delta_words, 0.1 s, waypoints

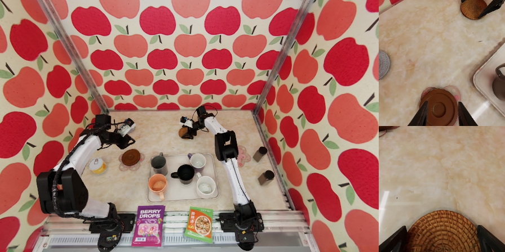R -34 847 652, -80 60 3, 3 -1 100, 92. L -313 712 490, 41 79 46, 77 -2 -64, 37. Camera 868, 0 77 64, 100 -1 0

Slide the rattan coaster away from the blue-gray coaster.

R right 23 down 22 away 3 tipnear 2 cw 1 tipright 3 open 1 L right 3 near 11 tipaway 0 close 1
